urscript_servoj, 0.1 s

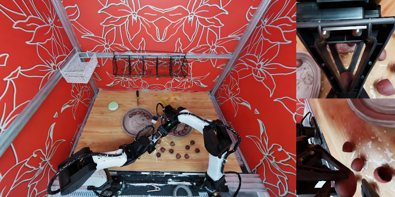R joints 32 113 83 -59 -49 -13, 244 -3 101, -40 65 -65, 52 -42 -74, 42. L joints -54 79 26 23 -10 8, 233 12 97, 63 -61 -48, -76 -62 -20, 29. Camera -92 60 861, 66 0 -75, 1 -100 1
servoj([0.5548, 1.9697, 1.4455, -1.0275, -0.8617, -0.2239]) # right
rq_move(145) # right
servoj([-0.9503, 1.3771, 0.4565, 0.4100, -0.1744, 0.1409]) # left
rq_move(180) # left

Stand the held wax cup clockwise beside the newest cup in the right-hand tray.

servoj([0.5540, 1.9722, 1.4527, -1.0322, -0.8590, -0.2319]) # right
rq_move(146) # right
rq_move(194) # left
